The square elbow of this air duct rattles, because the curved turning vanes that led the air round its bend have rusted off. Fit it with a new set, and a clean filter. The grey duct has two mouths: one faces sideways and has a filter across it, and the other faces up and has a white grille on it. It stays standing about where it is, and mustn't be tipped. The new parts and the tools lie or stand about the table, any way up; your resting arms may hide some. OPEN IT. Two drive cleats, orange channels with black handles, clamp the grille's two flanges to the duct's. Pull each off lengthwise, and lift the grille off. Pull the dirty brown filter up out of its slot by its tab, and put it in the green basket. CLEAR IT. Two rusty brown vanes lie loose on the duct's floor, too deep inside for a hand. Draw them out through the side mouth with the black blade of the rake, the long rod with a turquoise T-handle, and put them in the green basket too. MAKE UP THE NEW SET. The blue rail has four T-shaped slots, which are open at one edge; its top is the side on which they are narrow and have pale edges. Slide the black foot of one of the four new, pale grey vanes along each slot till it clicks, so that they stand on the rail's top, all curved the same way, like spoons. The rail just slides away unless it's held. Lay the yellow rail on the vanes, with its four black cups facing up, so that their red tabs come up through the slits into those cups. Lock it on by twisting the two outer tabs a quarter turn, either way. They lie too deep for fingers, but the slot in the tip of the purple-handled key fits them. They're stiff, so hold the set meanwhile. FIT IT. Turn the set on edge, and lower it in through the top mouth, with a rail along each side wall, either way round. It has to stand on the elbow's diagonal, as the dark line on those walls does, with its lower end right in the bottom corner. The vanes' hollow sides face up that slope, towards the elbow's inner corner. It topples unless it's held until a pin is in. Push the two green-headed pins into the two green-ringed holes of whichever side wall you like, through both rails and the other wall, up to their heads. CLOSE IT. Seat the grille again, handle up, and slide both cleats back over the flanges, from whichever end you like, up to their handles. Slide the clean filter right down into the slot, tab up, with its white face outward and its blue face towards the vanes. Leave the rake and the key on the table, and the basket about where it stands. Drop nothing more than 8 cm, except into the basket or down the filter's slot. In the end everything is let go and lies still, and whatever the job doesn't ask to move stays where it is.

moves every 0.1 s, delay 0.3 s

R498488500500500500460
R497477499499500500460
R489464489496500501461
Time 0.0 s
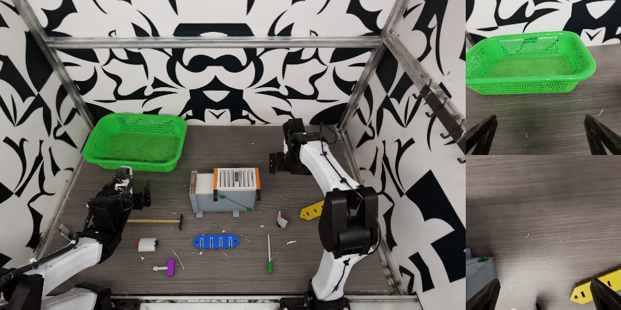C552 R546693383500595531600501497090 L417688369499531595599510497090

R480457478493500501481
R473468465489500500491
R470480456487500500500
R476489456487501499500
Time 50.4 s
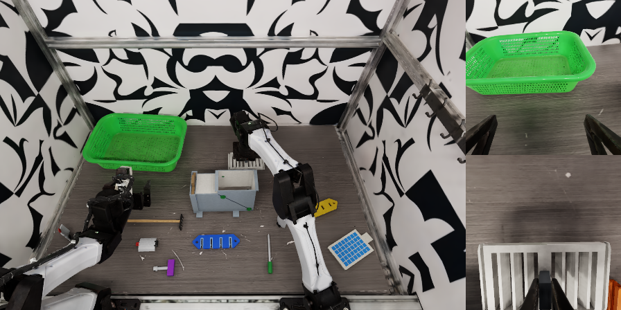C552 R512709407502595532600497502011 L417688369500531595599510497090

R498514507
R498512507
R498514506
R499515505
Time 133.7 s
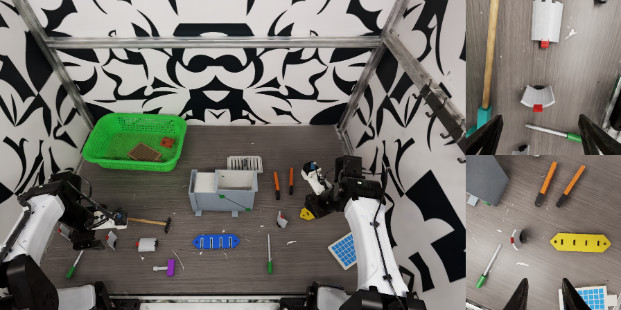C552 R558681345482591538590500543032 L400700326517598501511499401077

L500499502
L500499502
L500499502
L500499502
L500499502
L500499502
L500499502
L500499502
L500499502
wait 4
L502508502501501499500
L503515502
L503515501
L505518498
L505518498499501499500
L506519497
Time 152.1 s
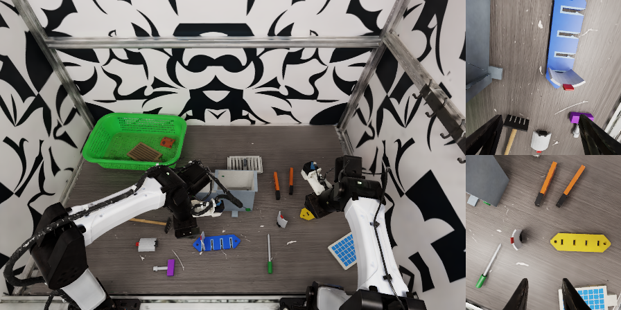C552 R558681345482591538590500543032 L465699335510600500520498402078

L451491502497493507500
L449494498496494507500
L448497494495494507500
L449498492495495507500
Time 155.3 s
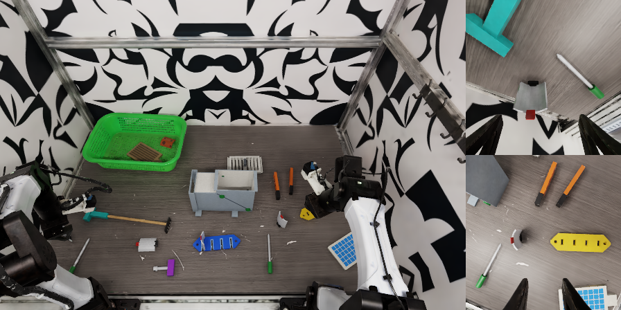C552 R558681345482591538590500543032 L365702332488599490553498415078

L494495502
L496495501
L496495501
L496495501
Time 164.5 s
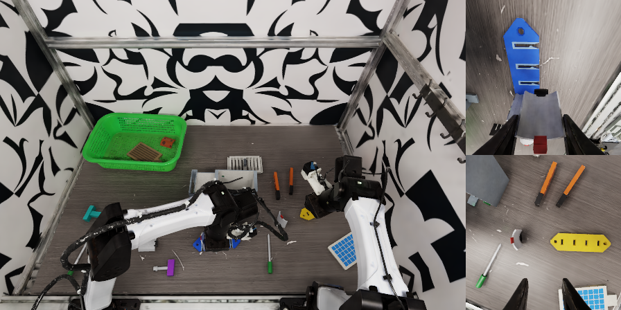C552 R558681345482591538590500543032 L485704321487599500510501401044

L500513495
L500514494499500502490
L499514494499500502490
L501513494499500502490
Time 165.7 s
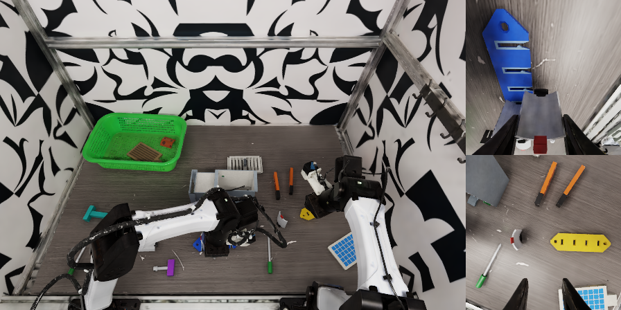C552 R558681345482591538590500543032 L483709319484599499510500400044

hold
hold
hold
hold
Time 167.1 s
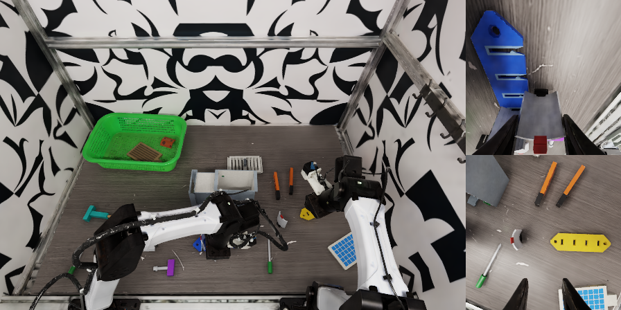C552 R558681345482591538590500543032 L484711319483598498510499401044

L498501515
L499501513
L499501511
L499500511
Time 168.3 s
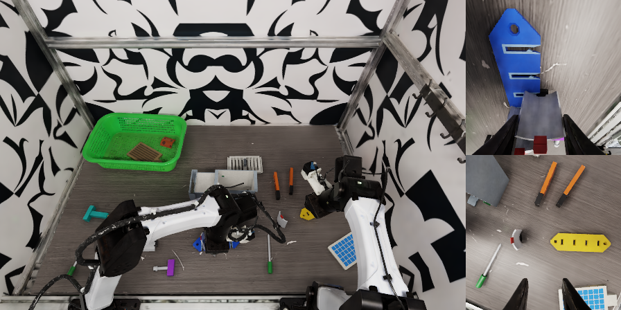C552 R558681345482591538590500543032 L483711323483598497511499401044

L501501502
hold
hold
L501500501500500500540
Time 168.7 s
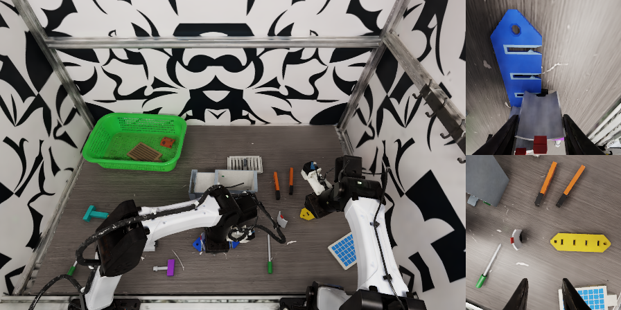C552 R558681345482591538590500543032 L483711323483598497510499401044

L501500501500500500540
L501500501500500499540
L501495497499500498510
L502493495
L501493494
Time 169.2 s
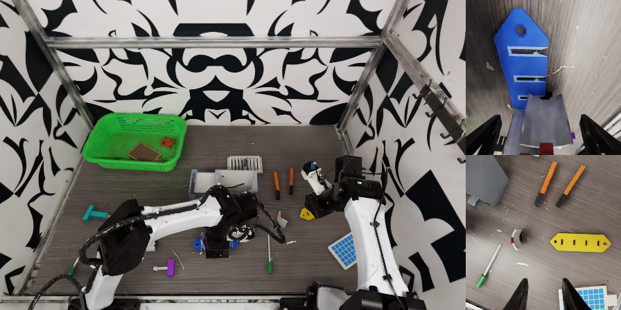C552 R558681345482591538590500543032 L483713324481598499511501401083

L501493494
L500493495
L498501499499498499500
L496507502499496499500
L494514504499494500500
L494515505499494500500
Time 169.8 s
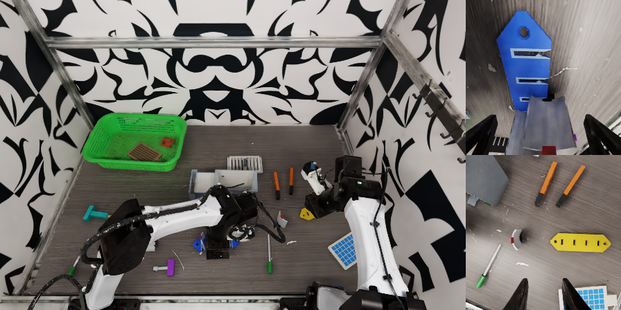C552 R558681345482591538590500543032 L483713325482598499511501401089

L497516504500495500500
L499516502500496500500
L499518500499497501500
L498518500
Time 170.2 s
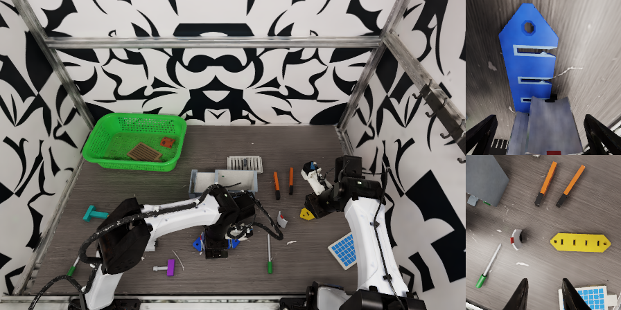C552 R558681345482591538590500543032 L482715326483598498514501401089

L498520500499498501500
L497522499498498502500
L497521499498497502500
L497518500498497502500
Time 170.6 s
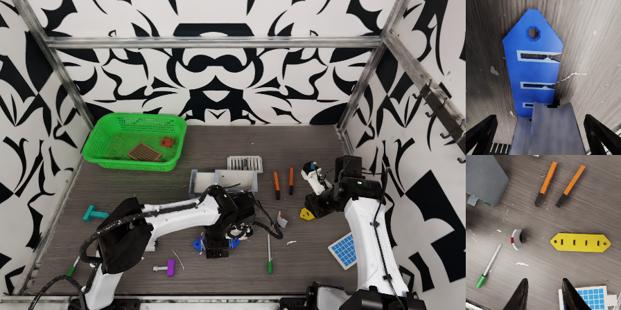C552 R558681345482591538590500543032 L482716326484599499514501401089

L496518499498498503500
L495517499498498503500
L495517499498498503500
L494517498498498504500
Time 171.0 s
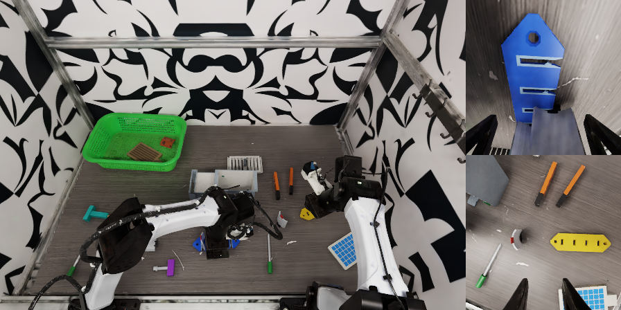C552 R558681345482591538590500543032 L483717326485599499514501401089

L495514499498498503500
L497508499
L500502500
hold
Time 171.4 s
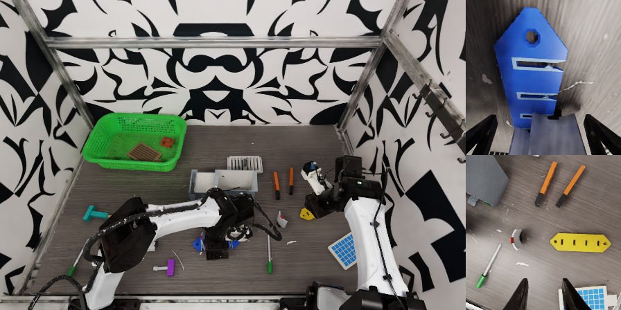C552 R558681345482591538590500543032 L482720326483599498515500401089

hold
hold
L500499500500500500460
L500499500500500500460
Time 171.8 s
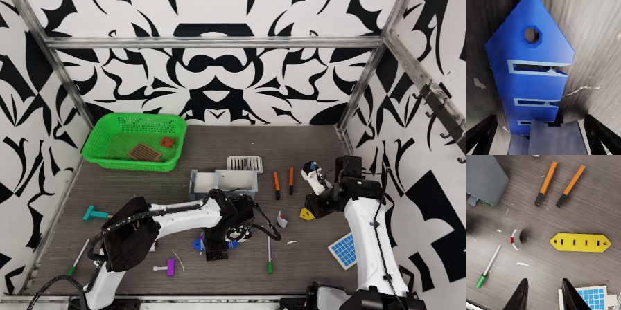C552 R558681345482591538590500543032 L481722326482598497516500401089

L500499500500500500460
L500499500500500500460
L500499500500500500460
L500499500500500500460
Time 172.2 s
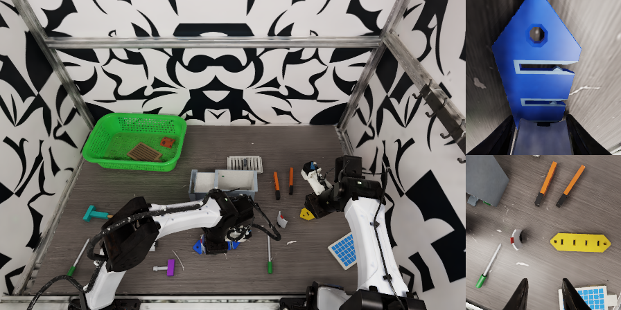C552 R558681345482591538590500543032 L482722326482598497516500401046

L500499500500500500460
hold
hold
hold
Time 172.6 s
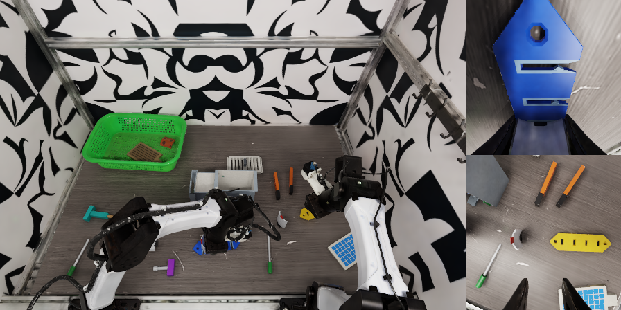C552 R558681345482591538590500543032 L482722326482598497516500401045

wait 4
R500500500500500500540 L500499500500500500540
R500500500500500500540 L500500500500500500540
R500500500500500500527 L500500500500500500537
R500500500500500500507 L500500500500500500506
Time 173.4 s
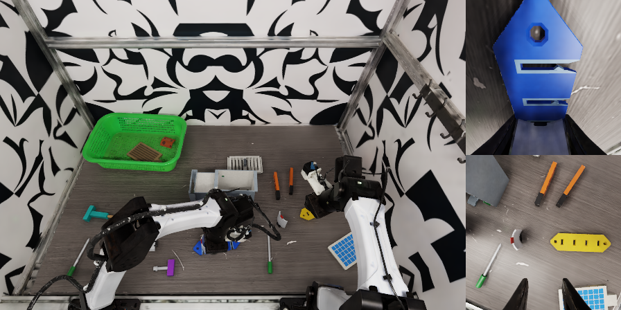C552 R558681345482591538590500543042 L482722326482598497516500401048

hold
hold
hold
hold
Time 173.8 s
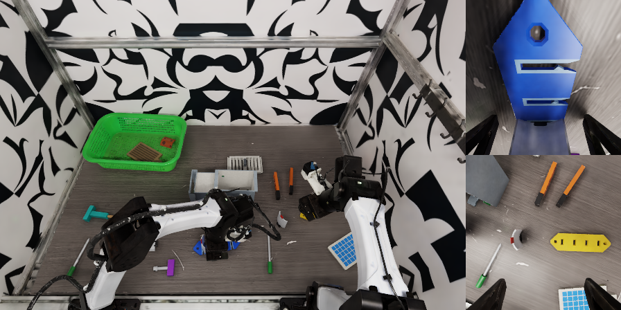C552 R558681345482591538590500543078 L482722326482598497516500401087

R494504501499495499500 L500486500
R488507501498490499500 L500473500
R486510502497484497500 L501459501
R484512502497479495500 L500450501
R488509502498482496500 L498455499
R489508502500480494500 L486458498501496500500
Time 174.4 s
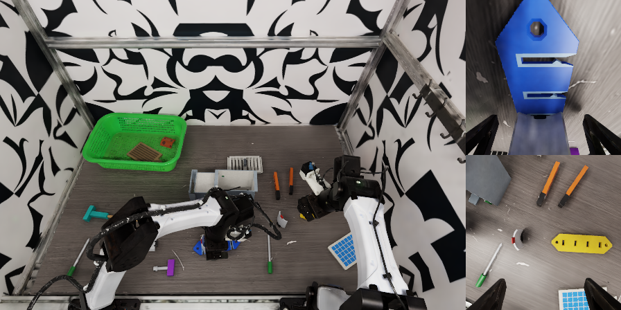C552 R556683345480592535588500548078 L482718326482598496516499401087

R490507502500478493500 L476462498501492501500
R489509503500475492500 L468467502501485500500
R490510504500474491500 L465472505502480498500
R491509504500473490500 L463480504502476497500
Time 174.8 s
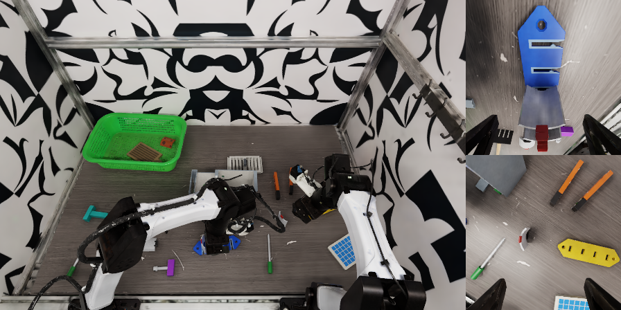C552 R552686345478593529577498564078 L481707326482598496519499402087

R491507504501472490500 L465485502502475497500
R492506504501472490500 L468488501502475497500
R493507503501472490500 L471489502503475496500
R493507502500472490500 L472491502503475495500
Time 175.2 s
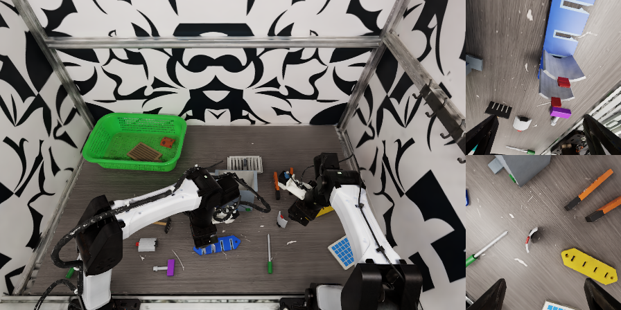C552 R549690345479595521558495581078 L469700329484599494540501408087

R494508502500472490500 L473492502504474495500
R494507502499472490500 L474494502504474495500
R495507501499472490500 L475495502505474495500
R495507499498472491500 L475497502505474495500
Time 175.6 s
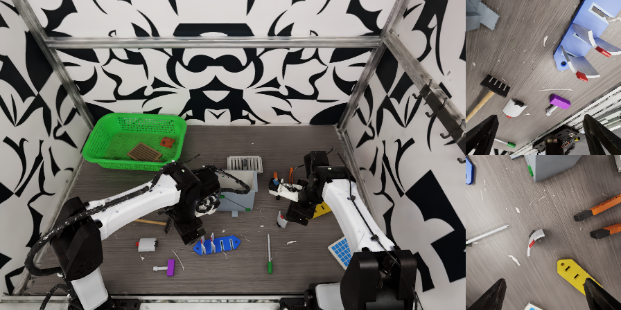C552 R546692346481597517537491593078 L460698329487599492560501420087

R495508497498472491500 L475498501505474495500
R496508496497472490500 L476500501505475495500
R496508496496472490500 L476502501505475495500
R497507496496472490500 L476505500505475496500
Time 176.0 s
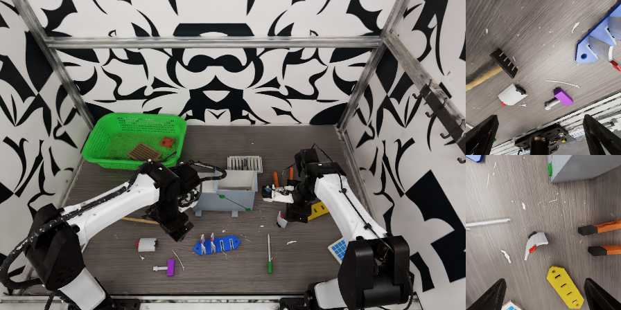C552 R544695347485598513511489599078 L450697329492599491579501439087

R498507495495472490500 L476507500505474496500
R499507493495472490500 L477510500505474497500
R499507493494473490500 L477513500506475497500
R501507493494477491500 L480516501506477497500
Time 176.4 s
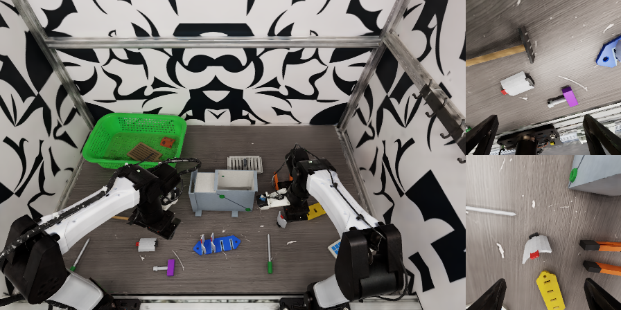C552 R542697348490599508484490598078 L441698328496600491592500461087

R503505494495482492500 L484517502507481498500
R504504494495487494500 L489515504507485498500
R504503493496490495500 L493512505507489498500
R503502493496493496500 L494510506506491499500
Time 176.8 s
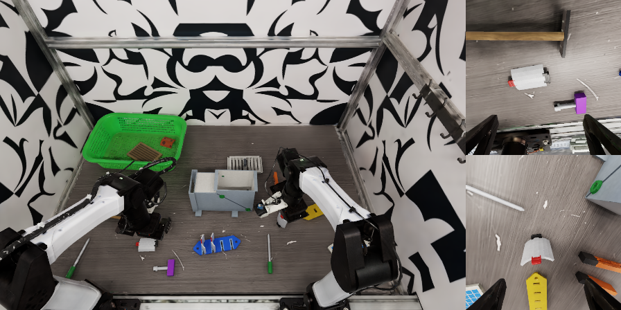C552 R541699347496600504461494592078 L432702326499600492599500486087

R502502493496495497500 L496509506506494499500
R502502493496496497500 L497509506505495499500
R502502493496497497500 L497509505505496499500
R502502493496498497500 L497508505505496499500
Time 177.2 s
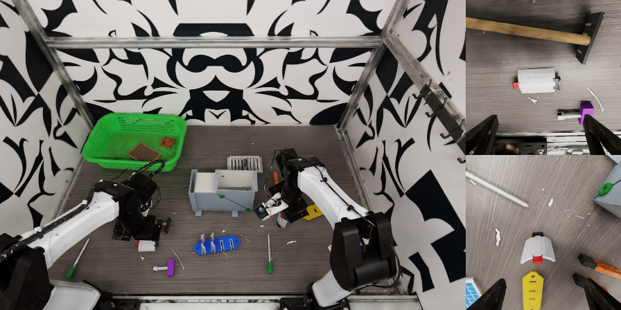C552 R542700348498600504454495589078 L429707326500600494600500497087

R501501494496498498500 L497508504505497500500
R501500496497499498500 L497506504505497500500
R501499498 L498503505505498500500
L498501505505499500500
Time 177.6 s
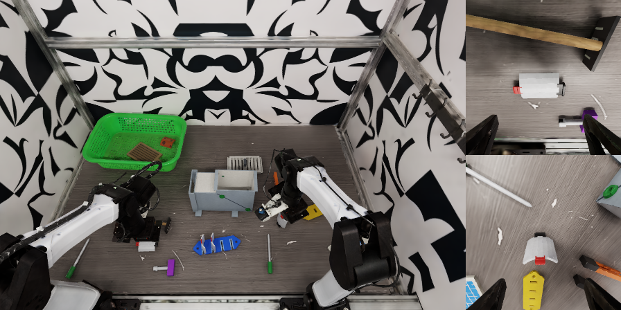C552 R542700347499600502452498588078 L428709326500600495600500501087

L498500505504499500500
L498500504504499500500
L498501503504499500500
L498500503503500500500
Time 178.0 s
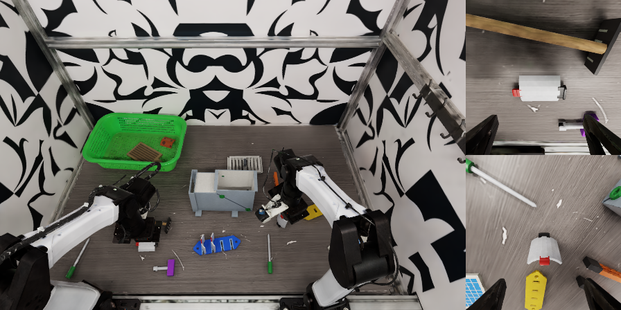C552 R542700346501600500451500587078 L428711326501600496600500503087

L498500503
L498500503
hold
hold
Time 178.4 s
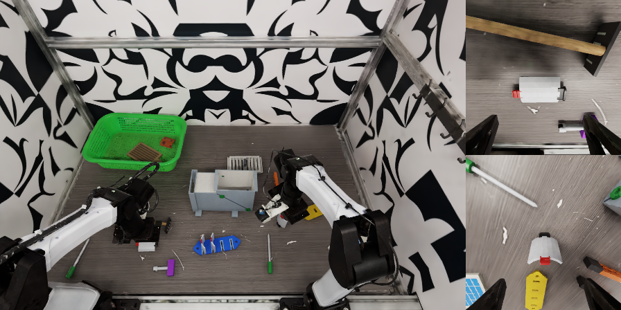C552 R542700346501600500451500587078 L428711326501600498600499503087

hold
hold
R500508500
R500516500
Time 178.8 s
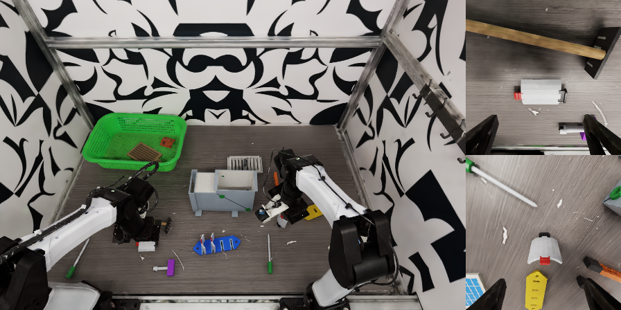C552 R542700346501600500451500587078 L428711327501600500600499504087

R500516500
R500520499
R500518500
R500519500
R500516500
R500514501
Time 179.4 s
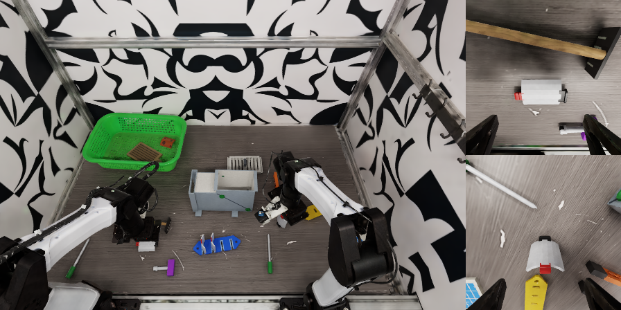C552 R542704346501600500451501587078 L428711327501600500600499503087

R500513501
R500514500
R500515499
R500514498
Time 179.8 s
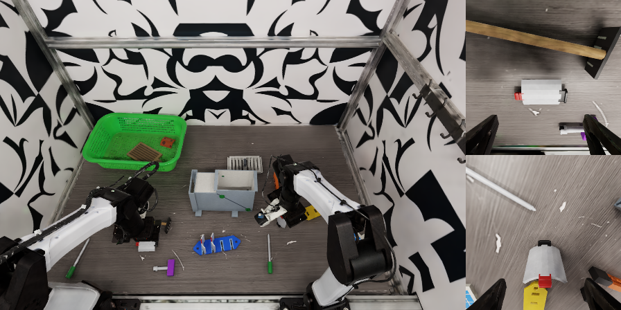C552 R542707346501600500451500587078 L428711327501600500600499503087

R500511499
R500508499
R500506499
R501506497
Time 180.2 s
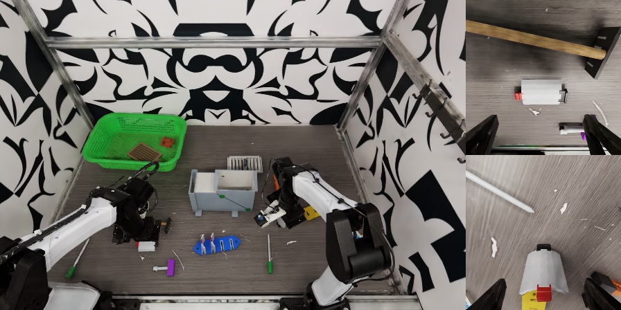C552 R542710346501600500451500587078 L428711327501600500600499503087

R501506497
R501504497
R500502499
hold
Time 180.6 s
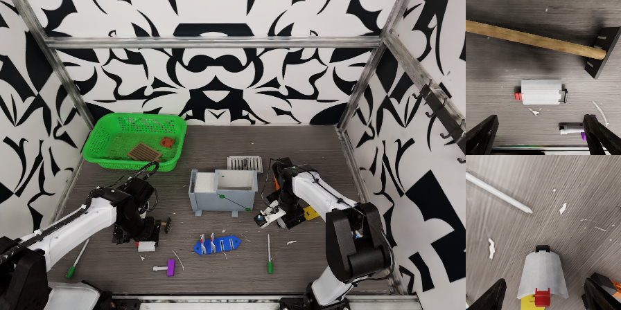C552 R542711346501600500451500587078 L427711327501600500600499503087

hold
hold
hold
R500499500500500501460
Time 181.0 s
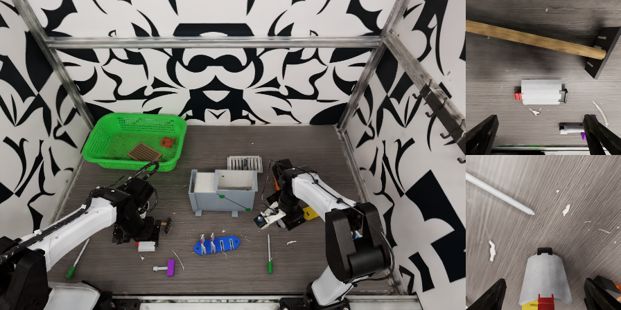C552 R542712346501600500451500587078 L427711327501600499600499503087

R500499500500500501460
R500499500500500501460
R500499500500500501460
R500499500500500501460
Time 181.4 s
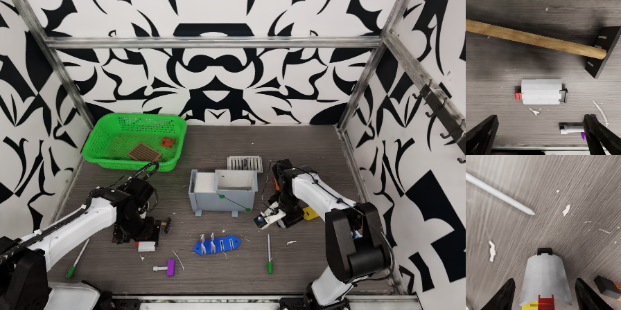C552 R542712346501600500451500587052 L427711327501600499600499503087

R500499500500499500460
R499499500
R499500500
R500499500
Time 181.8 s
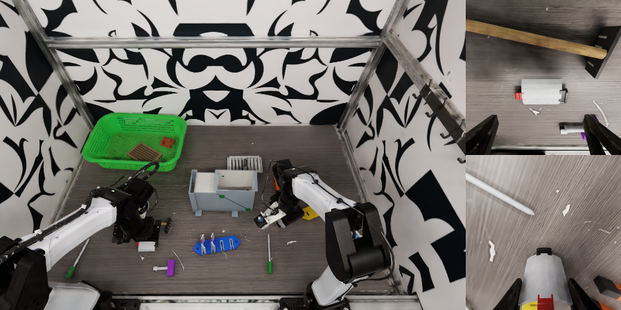C552 R542712346501600500451500587044 L427711327501600499600499503087

hold
R496486500
R492473501500498500490
R478458497499498499490
R465449491498499498490
R459463481496503497490
R462480473494509495490
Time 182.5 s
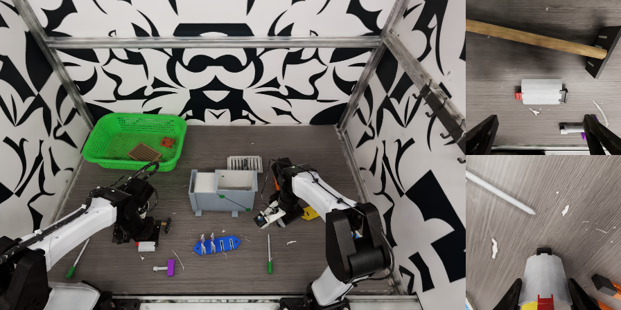C552 R540707347501600500448500586044 L427711327501600499600499503087

R467495470493513494490
R468503472495515493490
R467506476497516494490
R467508478499516494490
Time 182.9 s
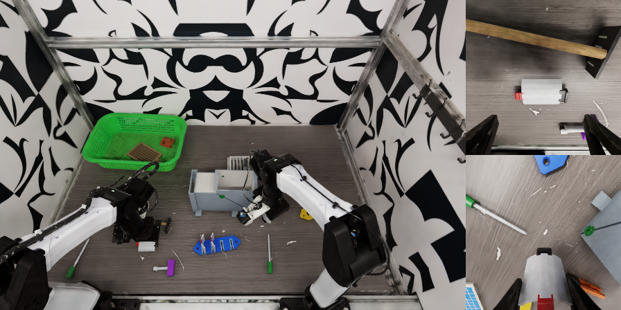C552 R525698341502600498447503585044 L427711327501600499600499503087

R479505487501514495490
R479506487502514497490
R476508486504514498490
R469512480504514498490
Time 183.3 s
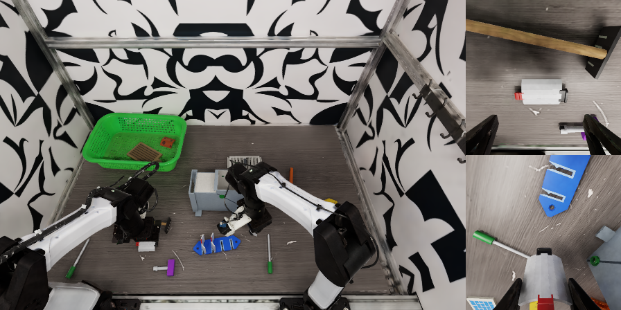C552 R514700332506600494455508589044 L427711327501600499600499503087

R476511485503511498490
R479513487503513499490
R481513488504514500490
R480513486504513501490
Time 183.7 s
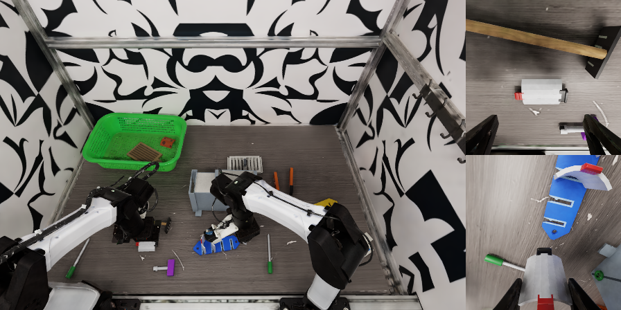C552 R505702326506600495462507592044 L427711327501600499600499503087

R479512486504510501490
R482510491504510502490
R485510495504509502490
R488511497503508502490
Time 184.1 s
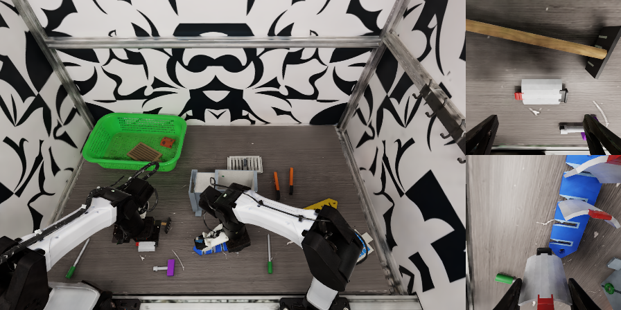C552 R501705321505600496469505595044 L427711327501600499600499503087

R489511499503507502490
R490510499503506502490
R490510499502506502490
R490510498502505502490
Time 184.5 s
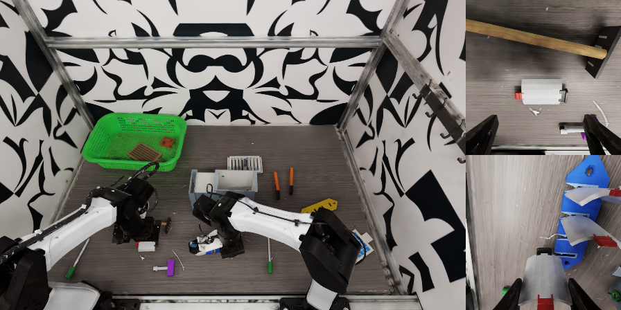C552 R497707318503600498475502597044 L427711327501600499600499503087

R490509498502505502490
R492507499502504501490
R493506500501503501490
R495505501
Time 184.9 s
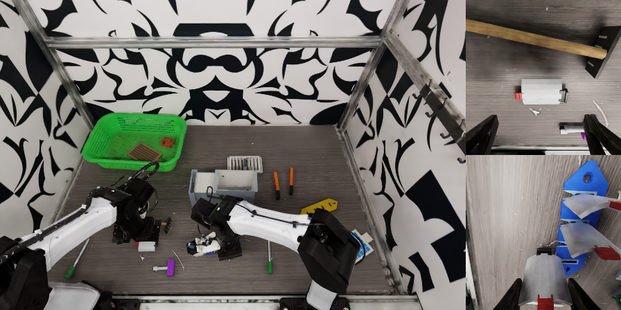C552 R495709317501600500478501598044 L427711327501600499600499503087

R496504501
R496504501
R496504501
R497504501
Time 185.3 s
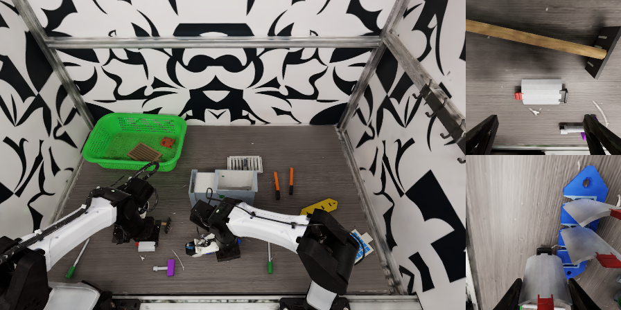C552 R495709317500600500479500598044 L427711327501600499600499503087

R498502500
hold
hold
hold
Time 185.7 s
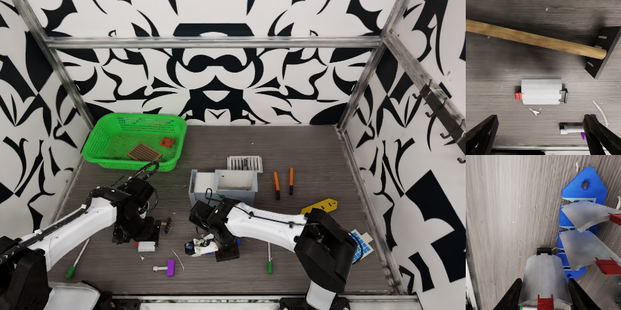C552 R494710317500600500481500598044 L427711327501600499600499503087

hold
R501502502
R502503504501501499490
R502505505
R501505506
R501504508
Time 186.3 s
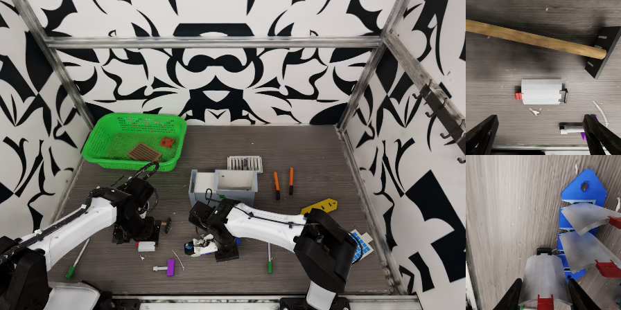C552 R494711317500600500481500598044 L427711327501600499600499503087

R501502510
R500501511
R500501512
R499500514
